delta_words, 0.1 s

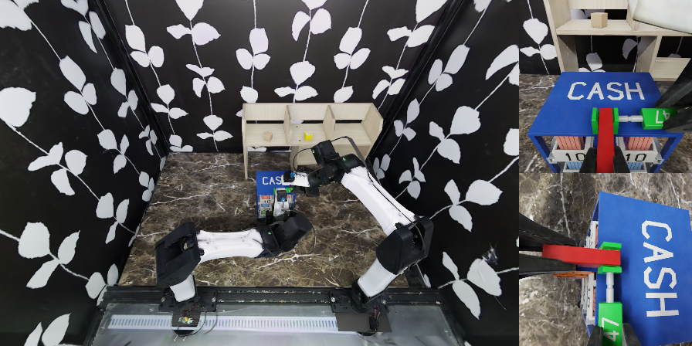R 134 653 464, -59 79 17, -5 -25 97, 17. L 73 664 421, -4 20 98, 100 0 4, 12. Camera 883, 1 77 64, 100 -1 0

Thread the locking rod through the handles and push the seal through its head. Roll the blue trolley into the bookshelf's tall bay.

R left 3 ccw 1 close 14 L tipaway 0 close 12
